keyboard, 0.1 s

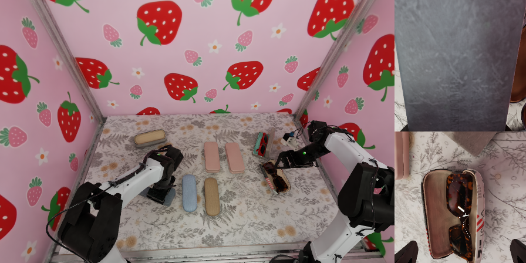R 393 706 418, -35 93 11, 92 32 23, 93. L -134 749 308, -17 98 5, 35 2 94, 67. Camera 805, 1 76 65, 100 -2 0

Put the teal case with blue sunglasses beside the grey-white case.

L> d5 r14 w9 e4 x23
